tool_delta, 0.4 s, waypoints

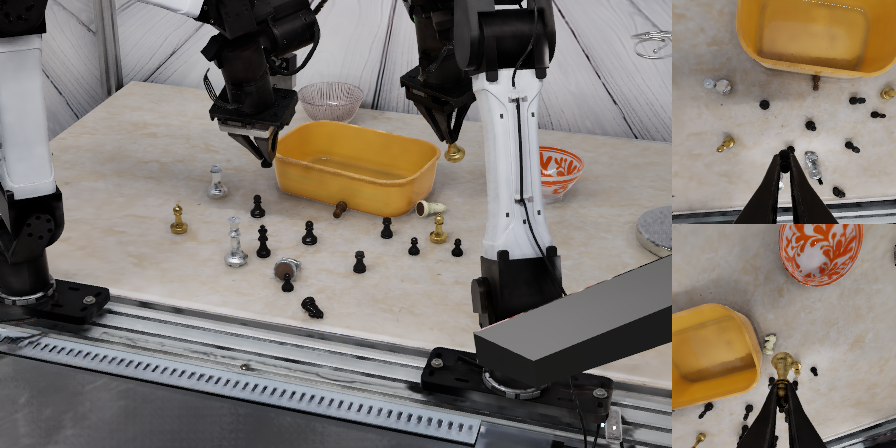R 155 589 1370, 14 97 18, 71 3 -71, 13. L -95 598 1328, 13 94 32, 93 0 -36, 8. Camera 731, 0 47 88, 100 0 0

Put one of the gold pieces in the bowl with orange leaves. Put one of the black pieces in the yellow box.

R644534551500546495487 L654502576494497518492
